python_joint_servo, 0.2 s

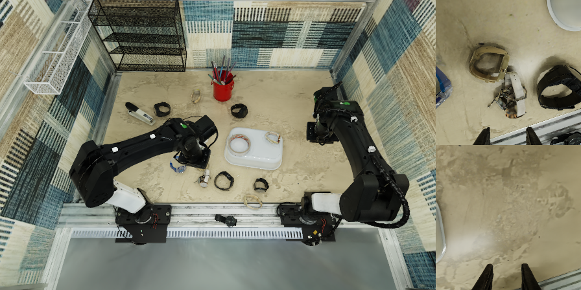R joints 1 72 63 -70 14 9, 239 -341 155, 18 -24 -95, -18 -96 20, 26. L joints -50 81 60 -61 5 -34, 158 95 103, 0 -15 -99, -27 -95 15, 31. Camera -180 25 892, 47 0 -88, 0 -100 0
right.servo_j([0.025, 1.252, 1.100, -1.214, 0.241, 0.154])
right.gripper.move(0.026)
left.servo_j([-0.871, 1.420, 1.042, -1.066, 0.089, -0.599])
left.gripper.move(0.031)

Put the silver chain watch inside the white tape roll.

left.servo_j([-0.842, 1.291, 0.871, -0.948, 0.146, -0.743])
